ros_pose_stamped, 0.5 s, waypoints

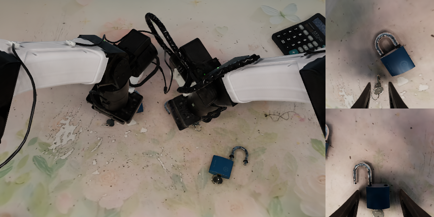R 343 -58 15, 36 19 -91, 48 -88 0, 68. L 332 111 27, 23 11 -97, -41 -89 -19, 30. Camera -117 -12 716, 56 2 -83, 2 -100 -1
right_pose: {position: {x: 0.3431, y: -0.0582, z: 0.0146}, orientation: {x: -0.948, y: -0.242, z: -0.200, w: 0.050}}
right_gripper: {position: 0.0676}
left_pose: {position: {x: 0.3316, y: 0.1109, z: 0.0266}, orientation: {x: -0.967, y: 0.220, z: -0.102, w: 0.078}}
left_gripper: {position: 0.0304}

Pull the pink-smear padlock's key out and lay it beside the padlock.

right_gripper: {position: 0.0684}
left_pose: {position: {x: 0.3258, y: 0.1198, z: 0.0141}, orientation: {x: -0.965, y: 0.229, z: -0.084, w: 0.098}}
left_gripper: {position: 0.0298}
